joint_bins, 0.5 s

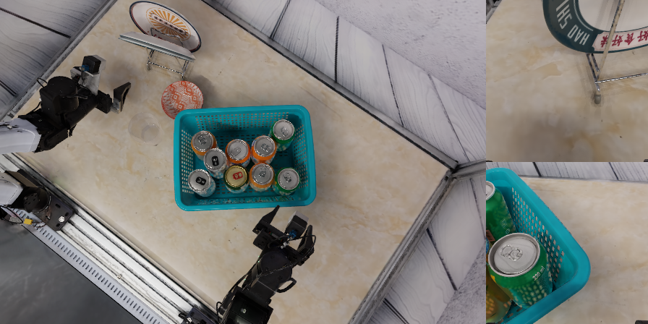R joints 7 64 30 4 2 1, 351 -271 164, 87 6 -48, 7 -100 -1, 78. L joints 2 87 24 34 -6 0, 382 336 85, 87 13 -48, 11 -99 -6, 88. Camera 277 -188 960, 15 11 -98, 59 -81 0

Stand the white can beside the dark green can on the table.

172 120 158 65 148 146 226 128 128 128 128 128 128 255
